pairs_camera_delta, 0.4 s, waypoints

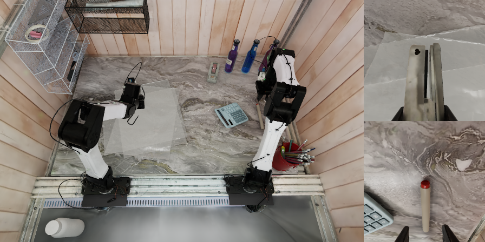R 395 -109 1011, 0 61 79, 100 0 0, 33. L -235 -111 1060, -6 -28 96, 100 -6 4, 39. Camera 924, 0 -46 -89

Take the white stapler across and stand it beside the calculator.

R: grip=+1 | L: position x=+26 y=-1 z=-49 rotation rx=+3.2 ry=+0.0 rz=+3.8 grip=-39
